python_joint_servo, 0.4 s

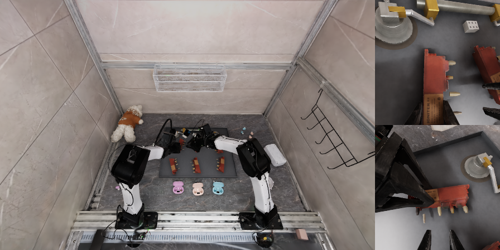R joints 34 125 83 -7 -27 -26, 418 51 58, 26 69 -67, 93 -36 -1, 22. L joints -20 108 54 6 10 -18, 417 119 35, 55 -40 -74, -22 -92 33, 23. Camera -121 62 902, 64 0 -77, 0 -100 1
right.servo_j([0.585, 2.184, 1.445, -0.115, -0.463, -0.456])
right.gripper.move(0.022)
left.servo_j([-0.346, 1.893, 0.940, 0.110, 0.183, -0.306])
left.gripper.move(0.023)

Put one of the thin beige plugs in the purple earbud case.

right.servo_j([0.573, 2.278, 1.567, -0.179, -0.581, -0.569])
left.gripper.move(0.018)
